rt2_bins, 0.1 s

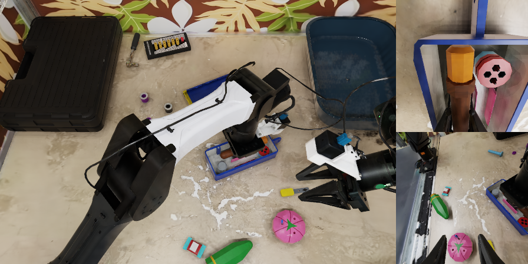R 195 -145 172, -5 81 -59, 98 -8 -21, 38. L 337 -40 27, 1 1 -100, -92 -40 -2, 24. Camera 18 24 703, 47 5 -88, 3 -100 -4

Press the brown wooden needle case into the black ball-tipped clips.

0 125 138 124 115 130 126 135 128 128 133 128 128 128 164
